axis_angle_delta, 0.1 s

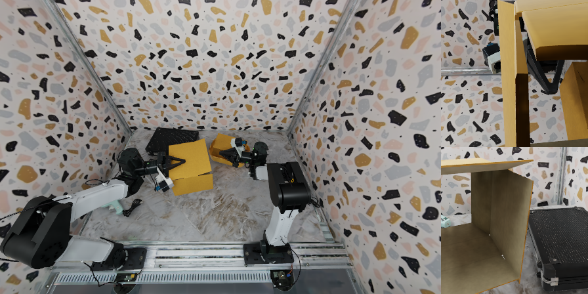R 396 -124 195, 24 97 -1, 97 -24 -3, 0. L 307 49 253, 19 -98 -1, -1 1 -100, 2. Camera -62 -91 791, 64 -3 -77, -3 -100 2

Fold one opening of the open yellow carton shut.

right position: 0.7 0.5 -0.1; rotation: -0.19 0.36 -0.91 0.3
left gripper: 0.0
